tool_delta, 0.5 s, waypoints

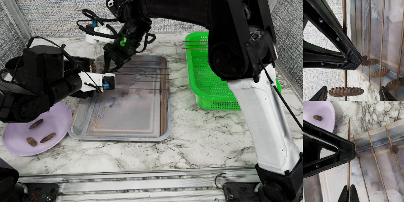R -141 370 455, -59 80 -12, 28 34 90, 2. L -193 375 458, 28 39 88, -5 92 -39, 67. Camera 500, -2 75 66, 100 2 0

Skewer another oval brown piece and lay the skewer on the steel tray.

R499500500500500500498 L485500457491490495501
